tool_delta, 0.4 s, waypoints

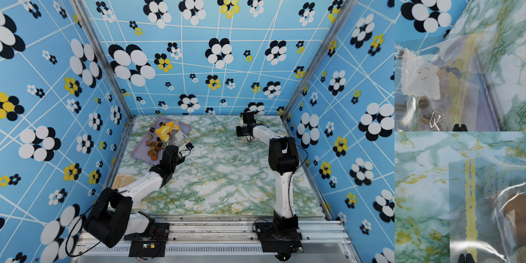R 292 851 695, -3 81 58, 100 -2 8, 2. L -112 737 489, 10 44 89, 58 70 -41, 2. Camera 886, 0 77 63, 100 1 0

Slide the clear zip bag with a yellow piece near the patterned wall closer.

R449416450516498480498 L485542444477468439498
